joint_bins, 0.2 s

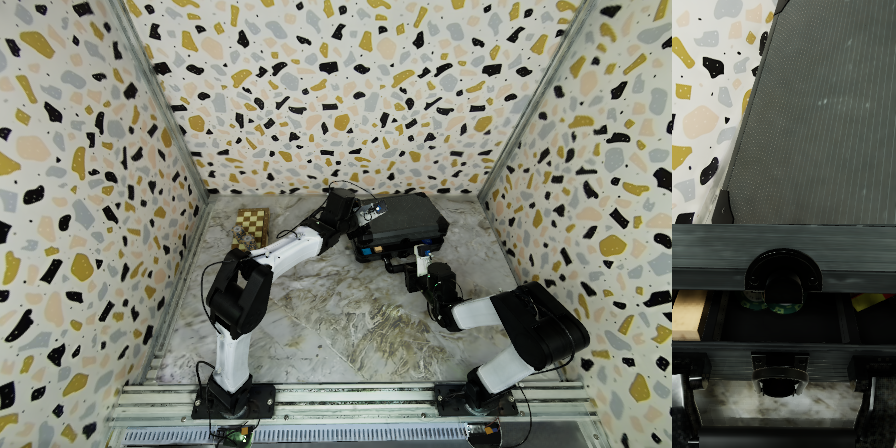R joints 20 92 21 44 7 4, 368 -200 76, 88 17 -44, 19 -98 1, 47. L joints -35 112 87 -4 6 41, 464 -42 215, 66 -59 -47, -74 -40 -54, 43. Camera -136 69 877, 65 -2 -76, -1 -100 2

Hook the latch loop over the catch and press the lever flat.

128 128 128 128 128 128 120 120 155 179 85 122 67 74
